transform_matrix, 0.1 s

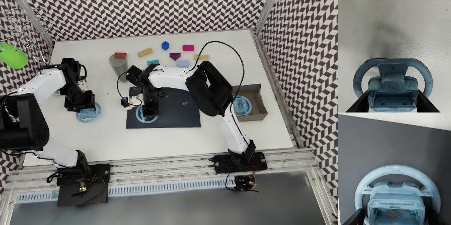R 259 45 22, -6 16 -99, 99 9 -4, 77. L 258 302 72, 0 0 -100, 6 -100 0, 59. Camera -182 -31 836, 46 -1 -89, -7 -100 -2
right matrix: -0.086 0.995 -0.056 0.259 0.983 0.094 0.155 0.045 0.160 -0.042 -0.986 0.022; gripper: 0.077
left matrix: 0.998 0.059 -0.004 0.258 0.059 -0.998 -0.001 0.302 -0.004 0.001 -1.000 0.072; gripper: 0.059

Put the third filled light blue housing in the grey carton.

right matrix: -0.088 0.995 -0.047 0.261 0.984 0.094 0.154 0.046 0.158 -0.033 -0.987 0.024; gripper: 0.065
left matrix: 0.998 0.059 -0.004 0.259 0.059 -0.998 -0.001 0.302 -0.004 0.001 -1.000 0.072; gripper: 0.052
